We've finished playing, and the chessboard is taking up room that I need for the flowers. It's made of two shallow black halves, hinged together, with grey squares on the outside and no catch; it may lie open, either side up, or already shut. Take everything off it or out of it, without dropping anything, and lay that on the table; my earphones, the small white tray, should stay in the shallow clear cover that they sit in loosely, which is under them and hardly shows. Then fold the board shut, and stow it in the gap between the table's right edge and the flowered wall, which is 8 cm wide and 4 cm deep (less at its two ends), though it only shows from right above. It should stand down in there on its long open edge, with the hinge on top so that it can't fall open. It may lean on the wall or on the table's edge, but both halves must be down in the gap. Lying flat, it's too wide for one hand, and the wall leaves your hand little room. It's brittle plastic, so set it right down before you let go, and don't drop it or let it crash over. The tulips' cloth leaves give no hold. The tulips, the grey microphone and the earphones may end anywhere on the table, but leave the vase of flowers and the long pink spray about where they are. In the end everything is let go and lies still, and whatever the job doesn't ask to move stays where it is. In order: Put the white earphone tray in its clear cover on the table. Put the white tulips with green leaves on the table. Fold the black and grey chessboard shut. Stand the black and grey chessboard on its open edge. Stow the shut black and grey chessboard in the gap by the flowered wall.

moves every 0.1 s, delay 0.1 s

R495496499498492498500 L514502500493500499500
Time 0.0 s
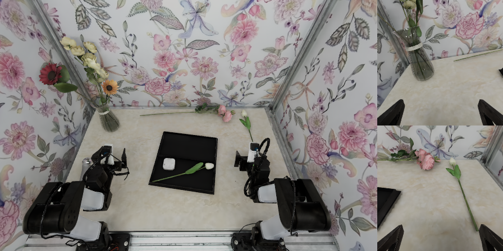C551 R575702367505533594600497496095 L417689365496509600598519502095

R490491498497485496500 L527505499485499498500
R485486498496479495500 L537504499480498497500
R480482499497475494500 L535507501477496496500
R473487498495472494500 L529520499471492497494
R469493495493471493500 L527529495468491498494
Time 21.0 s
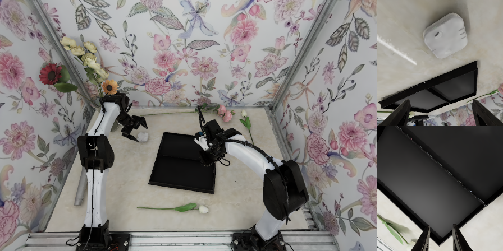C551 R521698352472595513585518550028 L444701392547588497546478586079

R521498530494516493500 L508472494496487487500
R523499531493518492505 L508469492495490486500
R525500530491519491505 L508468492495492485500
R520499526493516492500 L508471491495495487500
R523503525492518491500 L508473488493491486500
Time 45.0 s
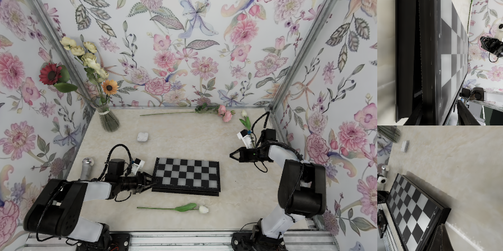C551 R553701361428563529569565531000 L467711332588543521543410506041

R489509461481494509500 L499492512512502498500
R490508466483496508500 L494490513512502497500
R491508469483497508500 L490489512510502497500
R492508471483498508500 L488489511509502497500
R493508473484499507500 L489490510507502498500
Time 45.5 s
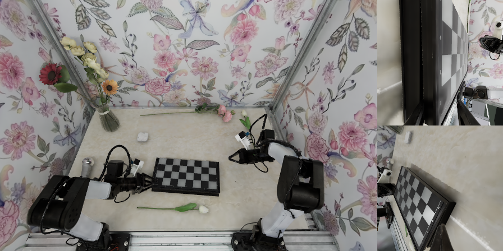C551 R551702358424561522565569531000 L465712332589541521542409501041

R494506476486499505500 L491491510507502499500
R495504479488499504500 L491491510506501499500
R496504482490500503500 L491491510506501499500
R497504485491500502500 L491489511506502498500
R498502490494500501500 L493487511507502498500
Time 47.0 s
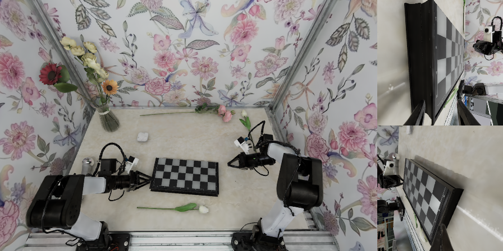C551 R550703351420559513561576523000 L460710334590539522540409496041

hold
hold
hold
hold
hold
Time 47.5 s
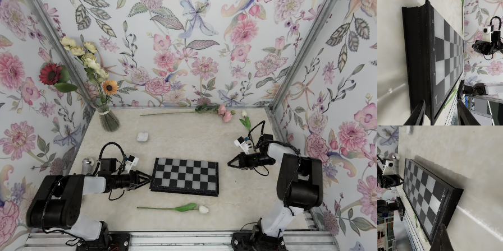C551 R550703351420559513561576523000 L460710335590538522540409494041

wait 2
L497501500
L494501500
L491500500
L491500499
L495500497
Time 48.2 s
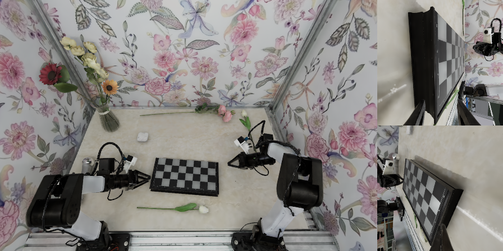C551 R550703351421559514561576523000 L457710336589539524541409494041

L499500496
L501500495
L501499496
L501499497
L501499498
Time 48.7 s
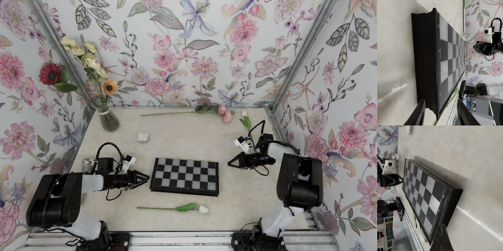C551 R550703351421559514561576523000 L456710336589539523541409494041

hold
hold
hold
hold
hold
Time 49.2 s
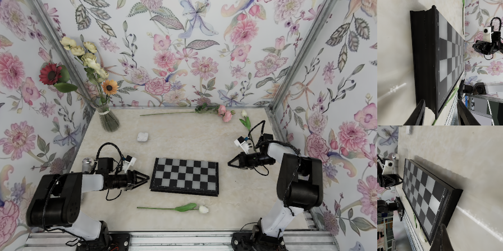C551 R550703351421559514561576523000 L457710335590538522540409495041

hold
R495510497499499500500 L501504510502504504491
R490520494499497500500 L502508520504508508491
R486529491499495500500 L503511527505512511484
R483535487498494500500 L503515525506513514488
R485525489499495500500 L502515511503510512494
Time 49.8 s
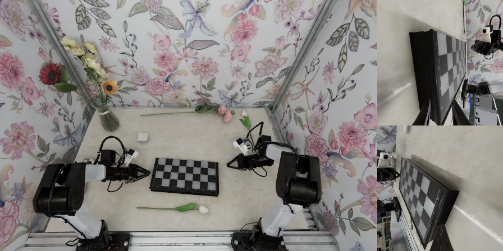C551 R549708351421560512561576524000 L457710344589541518543411487025

R487521491500495500500 L501517506501509512489
R489518493501496500500 L500517505500508512489
R488521491500495500500 L500517509501509512494
R489517490499496500500 L500514505501507510500
R492511491 L499513502500506509488
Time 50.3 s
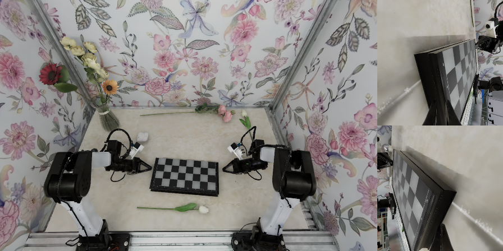C551 R545716349420560508560576527000 L458713351587549510550416477012

R494506493 L499513501499505509488
R495504493 L500513503499505509500
R495504492 L500512504500505508500
R495504491 L500512502500505508500
R496503492 L499512502499504508500
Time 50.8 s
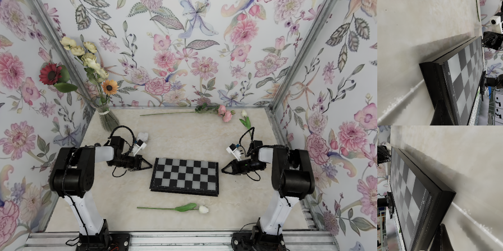C551 R544718349420560508559575528000 L458714354584554506553420472000

R497502495 L499511501499504508500
R499500498 L499510499499503506500
L499509497498502505500
L499509495498501505500
L499508496498501505500
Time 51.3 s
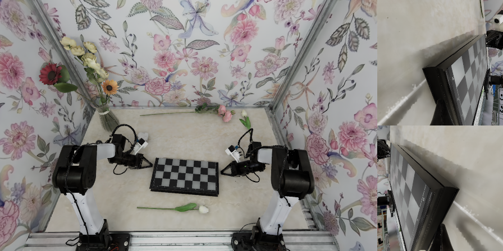C551 R543718347420560506559576528000 L458715355583556504554422469000

L499508497498500504500
L499507497498500504500
L499507497498500503500
L499505498498500503500
L500504498
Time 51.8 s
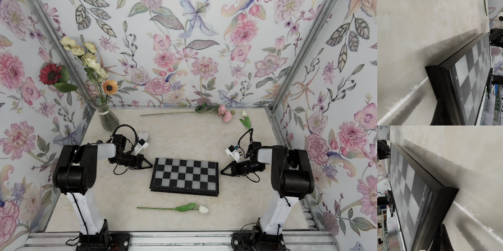C551 R543718347420560506559576528000 L458717355581558503556423469000

hold
hold
hold
hold
R495499502 L505499500
R489499503 L511499499
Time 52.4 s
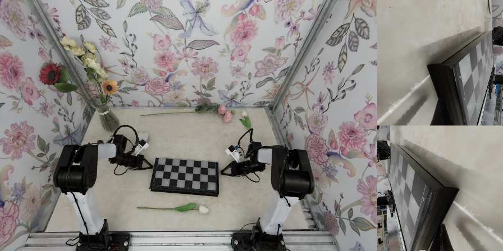C551 R543718347420560506559576528000 L458718354580560502558424470000

R484499503 L516499499
R482498503 L518499499
R485498503 L515499499
R488496505 L512498500
R485491503503499504500 L515492497502502496500
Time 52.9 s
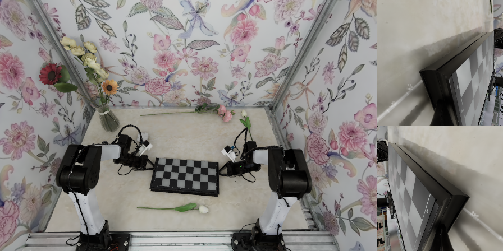C551 R539719347421561505560576526000 L462719354579561501559424472000

R483487502504497508500 L518487494503505492500
R479483500504495511500 L523482491503507489500
R476480499505494513500 L527479488503508486500
R475473500508492514500 L528472489506510485500
R474467501511490515500 L529465490509512484500
R474460500516487515500 L529458489514515484500
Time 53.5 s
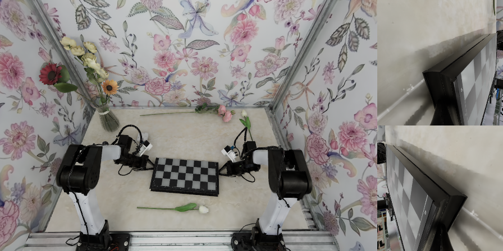C551 R539720348422562506561575525000 L462720355579562502560425473000

R474454499521484514500 L529452489519518485500
R474446501525481514500 L528444490524522485500
R473442503528479514500 L528440491527524485500
R473441506530477514500 L528439494528525485500
R472440506530476515500 L528438495529526484500
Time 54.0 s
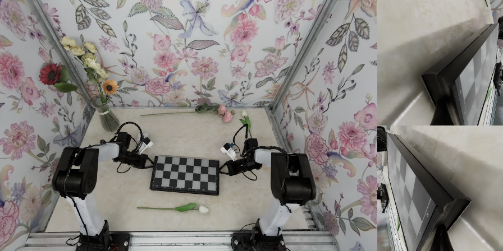C551 R539713348423563507559567545000 L462713355578562503556432453000

R471440505530476515500 L528439495529526484500
R470440504530476515500 L528439494529527484500
R469441502530476515500 L528439493529526484500
R469441502530475515500 L527439492529526484500
R468442499530475515500 L527440489529526484500
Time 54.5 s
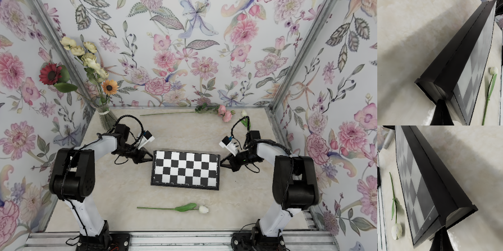C551 R539703351423563508547549573000 L462703358578563503543450425000

R468443496530475515500 L527441486529526484500
R468445490530475515500 L526443482529526484500
R468446486530475515500 L526444478529526484500
R468448481530475515500 L525446473530526483500
R469450477530475515500 L525447469530526483500
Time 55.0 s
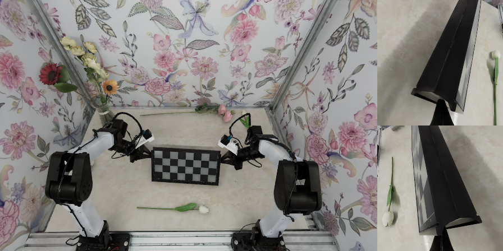C551 R538695351423563508529524593000 L461696357577563502524473407000

R469456472529475516500 L525452464529526483500
R470463467527475515500 L524459459528525483500
R471474465525476515500 L524469458526525483500
R472479468524478515500 L524475460524523483500
R472479476519481516500 L524475470519520483500
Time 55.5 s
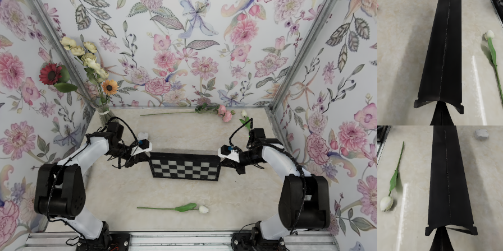C551 R537690342423563509508495600000 L460692349577564503502502400000

R473479482518483516500 L525475475518518482500
R473478486517484516500 L524477478516516482500
R473479484516485517500 L524479476514515483500
R473480484513486516500 L524481475510514483500
R473481483511486516500 L523482475508514483500
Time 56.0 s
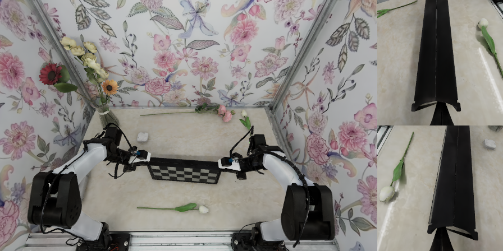C551 R537692337423563510496479598000 L460692344578563505490520403000

R473482482510486516500 L523483474507514483500
R473483480509486516500 L523483472507514484500
R473484479508486516500 L523484471506514484500
R473484481505487516500 L523484473503513484500
R474484483502488516500 L523484476501511484500
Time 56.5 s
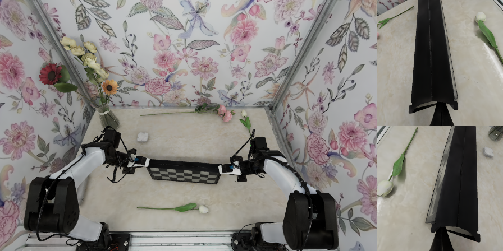C551 R537692335423562513489467594000 L459692343578562507484532407000

R474483485500489516500 L524484477499510484500
R474483485499490516500 L524483477498510484500
R474483485498490516500 L524483477497509484500
R474483485498491516500 L524483477496509484500
R474483485498491516500 L524483477496509484500
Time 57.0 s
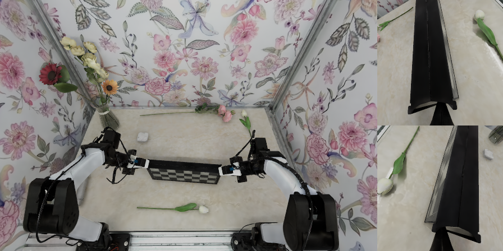C551 R537692335423562513487465593000 L459692342578562508482534408000

R474483485498491516500 L524483477496509484500
R474484489498491516500 L524484481496509484500
R474485492498491516500 L524485485496509484500
R474485495498491516500 L524485488496509484500
R474486498498491516500 L524486490496509484500
R475485499498491516500 L525485491497509484500
R475485498498491516500 L525485491497509484500
R475484497498491516500 L525484489497509485500
R475484495498491516500 L525484487497509485500
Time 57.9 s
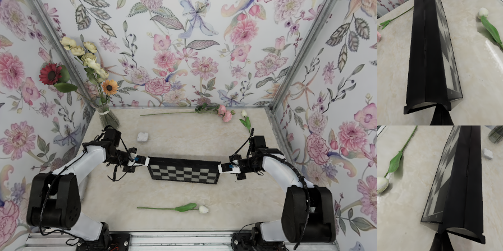C551 R536693338422562512487465593000 L459693346578562508483534408000

R475483492498492516500 L525483484497509485500
R475482491498492516500 L525483483497509485500
R476482490498492516500 L525483482497509485500
R476482490498492516500 L525483483497509485500
R475482490498492516500 L525483482497510485500
R475482490498492516500 L525483482497510485500
R475482490498492516500 L525483482496509485500
